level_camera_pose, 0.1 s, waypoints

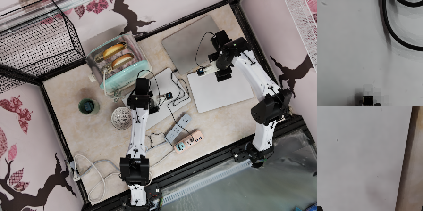R 284 889 236, 2 100 -8, -31 9 95, 92. L -19 924 73, 30 95 4, 31 -6 -95, 9. Camera 959, 0 100 7, 100 0 0
R571722309502600492469509595092 L495731268530595504531494405009

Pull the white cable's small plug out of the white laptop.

R571722309503600492469509595092 L494730269531595508531498405000
